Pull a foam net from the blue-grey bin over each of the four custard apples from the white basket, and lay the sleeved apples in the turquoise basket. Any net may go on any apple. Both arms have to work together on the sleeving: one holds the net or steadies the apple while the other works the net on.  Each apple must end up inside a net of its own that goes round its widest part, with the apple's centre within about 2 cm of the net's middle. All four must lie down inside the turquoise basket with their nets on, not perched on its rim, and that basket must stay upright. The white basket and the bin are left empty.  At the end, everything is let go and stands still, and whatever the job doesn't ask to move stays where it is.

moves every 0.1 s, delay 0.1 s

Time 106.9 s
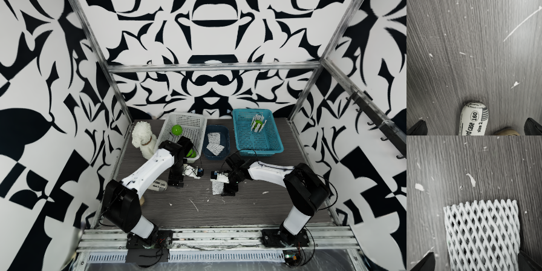C551 R525723341455589494510511599078 L471698342498600500492500400086

R511465501
R516456504497509501500
R524456504494515501500
R530463501489521500500
R531469499487523500500
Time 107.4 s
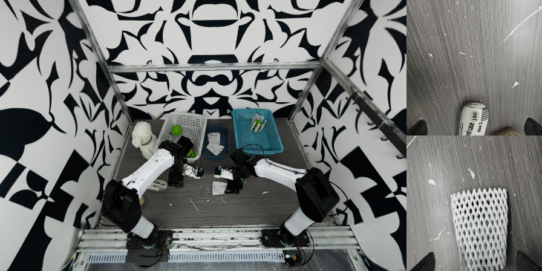C551 R533711342455589495524518595078 L471698342498600500492500400086

R530473497486524500500
R529474497486524500500
R528473498486525500500
R528472498486525501500
R528472498486525501500
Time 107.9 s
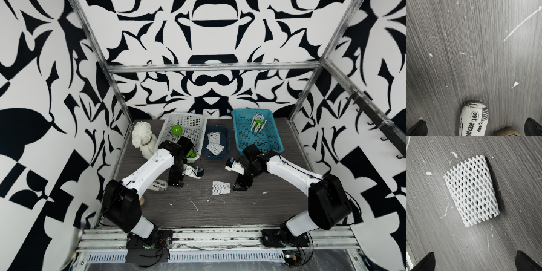C551 R543706341454589493549532581078 L471698342498600500492500400086

R528472497486525501500
R528472496487524500500
R528472496487524500500
R528472495487524500500
R529473495486524500500
